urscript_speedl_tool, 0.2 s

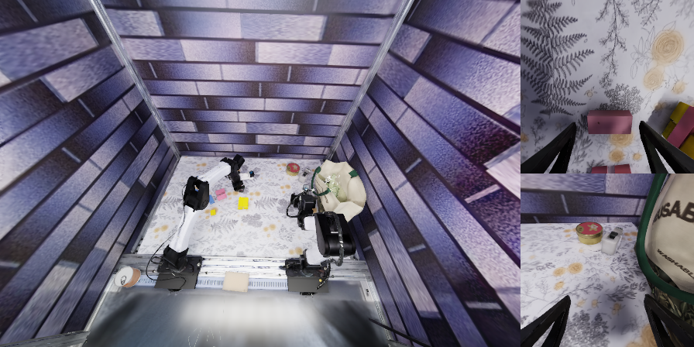R 270 815 489, 19 43 88, 98 -7 -18, 94. L -117 864 586, 20 98 6, 32 0 -95, 84. Camera 894, 1 78 63, 100 -2 0

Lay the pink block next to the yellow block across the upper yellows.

speedl(in_tool([0.000, 0.000, 0.000, 0.00, 0.00, 0.00]), a=5) # right
rq_move(0) # right
speedl(in_tool([-0.001, -0.001, 0.002, -0.01, -0.03, 0.00]), a=5) # left
rq_move(25) # left
